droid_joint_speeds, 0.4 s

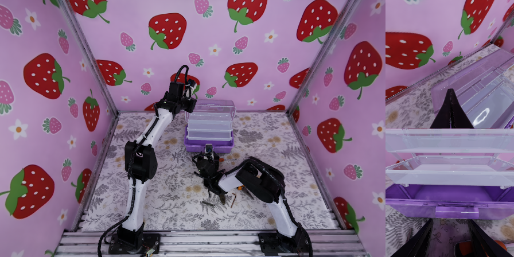R joints 51 126 56 44 49 19, 403 -12 40, 96 -2 -29, -2 -100 0, 63. L joints -18 131 130 -30 13 8, 597 65 237, 71 -48 -52, -56 -83 0, 0. Camera -117 65 880, 64 0 -77, -1 -100 -1

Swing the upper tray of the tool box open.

[0.05, -0.58, 0.03, -1.05, -0.08, 0.35, 0.31, 0.00, 0.00, 0.00, -0.01, 0.00, 0.00, 1.00]
